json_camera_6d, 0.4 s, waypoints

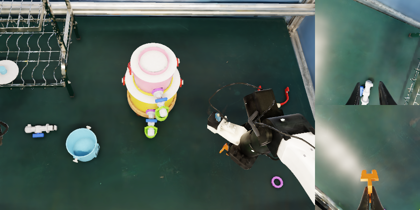R 201 122 801, -24 30 92, 59 -71 39, 4. L -439 71 771, -38 24 89, -26 -96 15, 28. Camera 866, 5 -43 -90
{"right": {"position": [0.201, 0.122, 0.801], "rotation": [-0.774, -0.633, 0.011, 0.588, -0.711, 0.385], "gripper": 0.004}, "left": {"position": [-0.439, 0.071, 0.771], "rotation": [-0.889, 0.171, -0.426, -0.255, -0.956, 0.148], "gripper": 0.028}}

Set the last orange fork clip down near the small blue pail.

{"right": {"position": [0.051, 0.129, 0.763], "rotation": [-0.953, -0.272, -0.134, 0.189, -0.880, 0.436], "gripper": 0.000}, "left": {"position": [-0.438, 0.071, 0.771], "rotation": [-0.888, 0.172, -0.426, -0.255, -0.956, 0.147], "gripper": 0.028}}
